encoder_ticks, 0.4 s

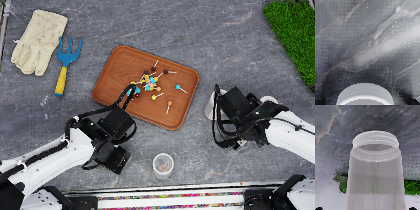R joints 35 80 40 -45 45 -100, 245 -280 78, 45 -54 -71, 75 66 -2, 82. L joints -42 80 36 -45 0 -12, 143 176 13, 0 0 -100, -50 -87 0, 78. Camera -17 46 864, 35 -2 -94, -4 -100 1
2445,2955,2503,1536,2557,913,82,1575,2957,2454,1533,2043,1912,78

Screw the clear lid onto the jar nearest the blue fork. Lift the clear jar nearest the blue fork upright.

2435,2966,2506,1566,2553,907,82,1575,2957,2457,1533,2043,1912,61
